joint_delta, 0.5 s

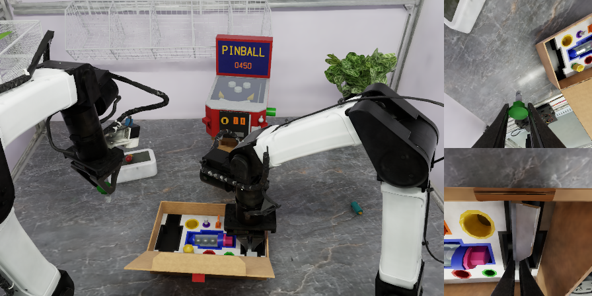R joints 55 102 66 -55 1 61, 176 -56 38, 0 -2 -100, -12 -99 2, 8. L joints -14 80 73 -78 2 21, 237 239 167, 6 -4 -100, -58 -81 0, 27. Camera -357 22 678, 81 -3 -58, -4 -100 0

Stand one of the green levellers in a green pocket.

R511493481522515512515 L500500500500500500489
